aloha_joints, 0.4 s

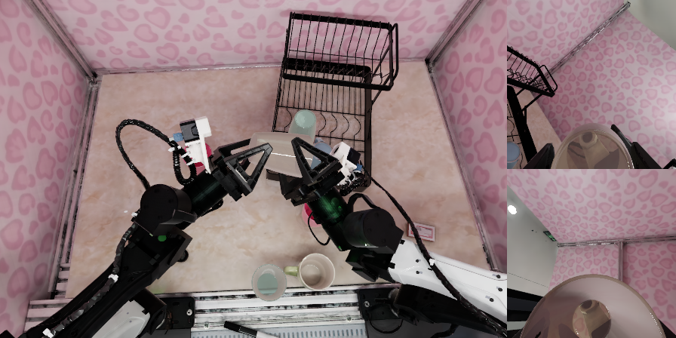R joints 56 70 34 54 21 93, 265 -19 352, 79 54 28, 13 29 -95, 76. L joints -37 63 37 40 18 -57, 269 34 371, 55 -80 23, -61 -19 77, 62. Camera 27 52 860, 38 -1 -93, -4 -100 -1
[-0.645, 1.096, 0.649, 0.702, 0.318, -0.987, 0.68, 0.973, 1.217, 0.591, 0.940, 0.370, 1.626, 0.84]

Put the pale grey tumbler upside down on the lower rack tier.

[-0.650, 1.098, 0.646, 0.706, 0.313, -0.985, 0.23, 0.973, 1.217, 0.591, 0.940, 0.373, 1.627, 1.00]
